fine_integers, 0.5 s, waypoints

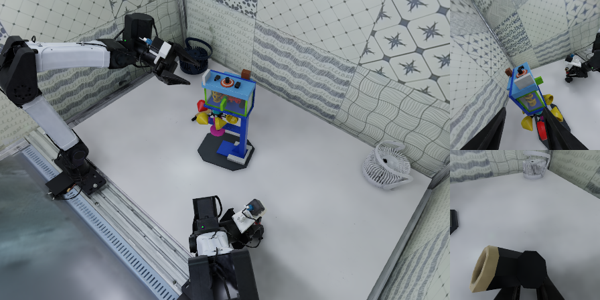R 220 -251 51, 81 -29 -50, -35 -94 -2, 17. L 354 110 311, 26 -96 -12, -87 -18 -46, 55. Camera -112 -423 856, 46 40 -79, 66 -75 0
22005,-25056,5068,25520,-4709,14731,1658,35397,11043,31111,12716,-15702,16390,5548

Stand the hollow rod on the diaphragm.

20774,-15834,21334,29551,1719,11897,0,35384,11035,31119,12707,-15724,16391,5448
